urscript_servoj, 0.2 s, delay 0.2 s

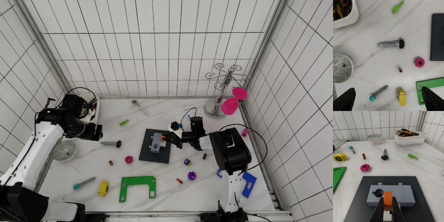R joints 14 116 53 30 -65 -29, 370 -54 95, 12 96 -24, 99 -13 -2, 11. L joints -6 81 84 -73 0 1, 304 274 232, 34 -4 -94, -13 -99 -1, 94. Camera -126 -65 893, 65 0 -76, 0 -100 -1
servoj([0.2382, 2.0171, 0.9196, 0.5188, -1.1267, -0.5028]) # right
rq_move(225) # right
servoj([-0.1026, 1.4178, 1.4579, -1.2668, 0.0055, 0.0195]) # left
rq_move(0) # left

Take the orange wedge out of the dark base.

servoj([0.3470, 1.7798, 0.9380, -0.0753, -0.7789, -0.6078]) # right
rq_move(255) # right
